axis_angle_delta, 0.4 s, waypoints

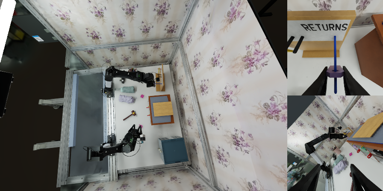R 293 -152 263, 37 92 8, 64 -19 -75, 67. L 504 254 166, 65 -7 -76, -10 -99 1, 33. Camera 352 -168 1279, 3 27 -96, 99 -11 0

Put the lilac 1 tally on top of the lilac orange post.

right position: 0.4 0.1 0.0; rotation: -0.03 0.70 -0.71 0.1; gripper: 6.8
left position: -6.3 0.3 1.2; rotation: -0.72 0.43 -0.54 1.0; gripper: 2.2
